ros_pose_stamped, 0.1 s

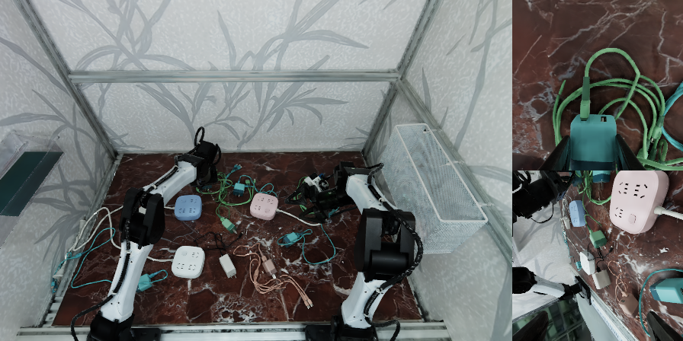R 341 -197 166, 5 84 -54, -9 -53 -84, 93. L 557 132 43, 45 8 -89, 18 -98 0, 40. Camera -113 -64 902, 64 -1 -77, -1 -100 0
right_pose: {position: {x: 0.3413, y: -0.1973, z: 0.1656}, orientation: {x: -0.875, y: 0.052, z: -0.002, w: 0.481}}
right_gripper: {position: 0.0930}
left_pose: {position: {x: 0.5566, y: 0.1318, z: 0.0434}, orientation: {x: -0.967, y: -0.086, z: -0.237, w: 0.022}}
left_gripper: {position: 0.0401}

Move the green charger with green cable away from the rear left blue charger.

right_pose: {position: {x: 0.3412, y: -0.1974, z: 0.1654}, orientation: {x: -0.876, y: 0.053, z: -0.002, w: 0.480}}
right_gripper: {position: 0.0940}
left_pose: {position: {x: 0.5570, y: 0.1341, z: 0.0184}, orientation: {x: -0.971, y: -0.084, z: -0.220, w: 0.023}}
left_gripper: {position: 0.0621}
